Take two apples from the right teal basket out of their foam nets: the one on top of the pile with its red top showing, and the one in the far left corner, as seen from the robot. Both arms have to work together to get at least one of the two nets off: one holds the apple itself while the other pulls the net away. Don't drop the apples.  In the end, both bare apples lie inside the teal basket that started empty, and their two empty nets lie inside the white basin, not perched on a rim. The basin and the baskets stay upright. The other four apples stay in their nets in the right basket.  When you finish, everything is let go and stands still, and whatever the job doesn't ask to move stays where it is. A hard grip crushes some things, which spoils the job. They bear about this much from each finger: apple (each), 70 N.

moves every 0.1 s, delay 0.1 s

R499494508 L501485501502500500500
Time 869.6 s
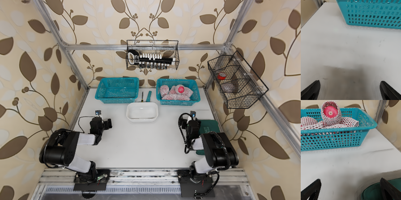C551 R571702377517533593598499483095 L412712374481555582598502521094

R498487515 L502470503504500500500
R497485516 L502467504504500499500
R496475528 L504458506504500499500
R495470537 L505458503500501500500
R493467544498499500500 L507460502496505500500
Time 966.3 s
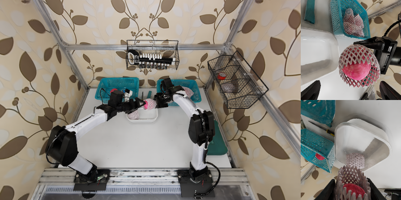C551 R507680390449583524524540412049 L486669378575549544559420489093

R498502501
R498501501
hold
R499498500
R499497500
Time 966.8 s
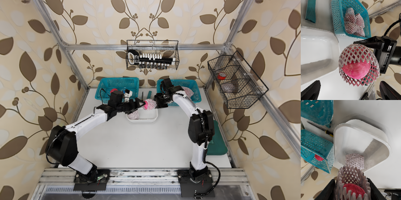C551 R507681390449583523524539411049 L486670378575550544560420489093

R499498500
R499498500
R499498500
R500498500
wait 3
L504497501
L509494501
L514496503
L518497507
L521503509
L521507511
L516505510
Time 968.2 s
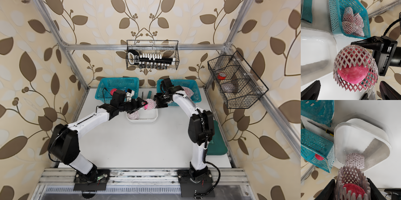C551 R507680390448583523524540411049 L490671379575550543560421489093

L515501511
L515497511
L516498511
L515499509
L514499508
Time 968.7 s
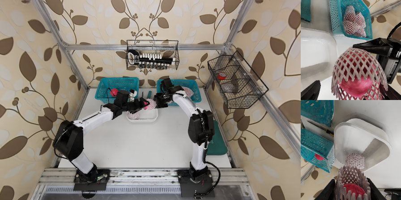C551 R507680390448583523524540411048 L493673381574551543561421490093

L515498507
L516498507
L516499507
L512498507
L509497506
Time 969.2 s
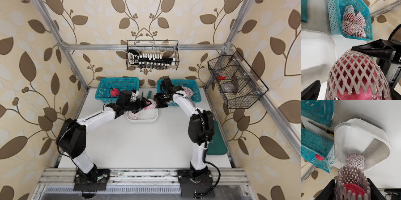C551 R507680390448583523524540411048 L496675382574551543561421490093

L508495506
L508495505
L508495505
L508496505
L506497504
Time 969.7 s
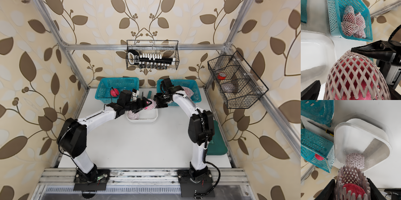C551 R507680390448583523524540411048 L497674383574551544560421490093

L504498502
hold
hold
hold
hold
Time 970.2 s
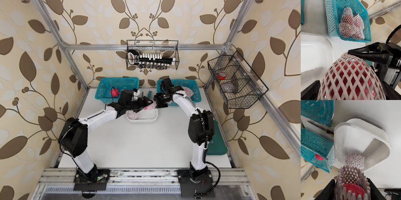C551 R507680390448583523524540411048 L498673384574550545560420489093

hold
L500500500500500500492
L500500500500500500492
L500500500500500500484
L500500500500500500484
L499501500500500500484
L499501499500501500484
